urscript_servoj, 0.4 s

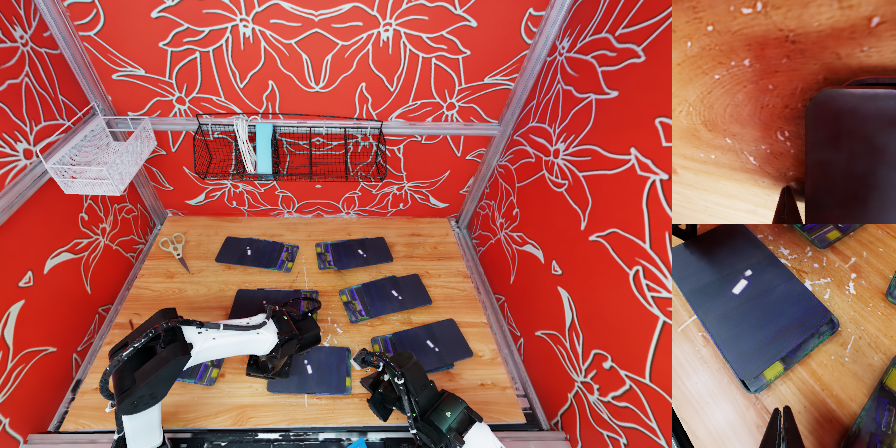R joints 38 23 13 -36 -8 -10, 137 -162 57, 44 54 -72, 78 -63 1, 0. L joints -57 109 68 -63 -11 -54, 177 90 14, 5 29 -95, -6 -95 -30, 0. Camera -120 -68 860, 70 -2 -71, -1 -100 3
servoj([0.6713, 0.4018, 0.2348, -0.6331, -0.1464, -0.1709]) # right
rq_move(255) # right
servoj([-0.9891, 1.9010, 1.1887, -1.0971, -0.1903, -0.9378]) # left
rq_move(255) # left

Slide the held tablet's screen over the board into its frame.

servoj([0.6713, 0.4018, 0.2348, -0.6368, -0.1453, -0.1709]) # right
servoj([-1.0953, 1.8927, 1.1845, -1.0063, -0.3283, -1.0489]) # left
